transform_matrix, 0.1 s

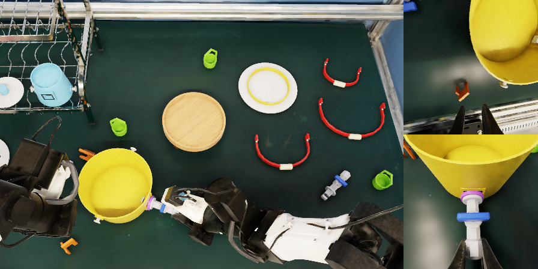R 203 7 33, 28 72 -64, 93 -36 0, 19. L 170 228 116, 10 -13 -99, -12 -99 12, 21. Camera -4 4 866, 43 -6 -90, -3 -100 5
right matrix: 0.231 0.932 0.279 0.203 0.595 -0.362 0.718 0.007 0.770 0.000 -0.638 0.033; gripper: 0.019
left matrix: 0.988 -0.122 0.100 0.170 -0.108 -0.985 -0.132 0.228 0.115 0.119 -0.986 0.116; gripper: 0.021

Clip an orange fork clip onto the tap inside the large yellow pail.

right matrix: 0.233 0.930 0.285 0.205 0.593 -0.368 0.716 0.006 0.771 0.002 -0.637 0.033; gripper: 0.006
left matrix: 0.916 -0.387 0.107 0.159 -0.371 -0.918 -0.143 0.233 0.153 0.091 -0.984 0.113; gripper: 0.020
